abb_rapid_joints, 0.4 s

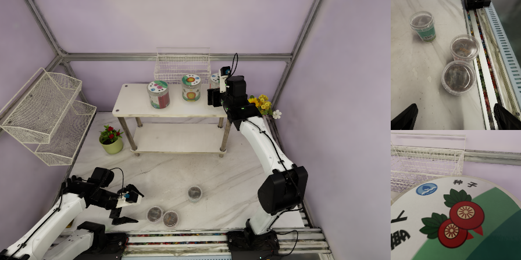R joints 15 95 96 -21 3 0, 502 -178 375, 92 19 -34, 20 -98 1, 83. L joints -11 51 29 -59 48 80, 105 153 112, -5 -76 -65, -100 9 -2, 91. Camera -133 -60 885, 64 -2 -77, -2 -100 1
T_ROB_R: MoveAbsJ [14.8,95.3,96.2,-20.7,3.4,0.3], vmax, fine, tool0;
T_ROB_R: g_MoveTo 82.8;
T_ROB_L: MoveAbsJ [-11.3,51.4,28.8,-58.8,48.2,79.8], vmax, fine, tool0;
T_ROB_L: g_MoveTo 91.3;

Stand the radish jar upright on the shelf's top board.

T_ROB_R: MoveAbsJ [15.0,95.1,96.2,-17.3,5.1,1.5], vmax, fine, tool0;
T_ROB_R: g_MoveTo 78.7;
T_ROB_L: MoveAbsJ [-11.1,51.7,28.8,-60.0,49.0,80.1], vmax, fine, tool0;
T_ROB_L: g_MoveTo 92.6;
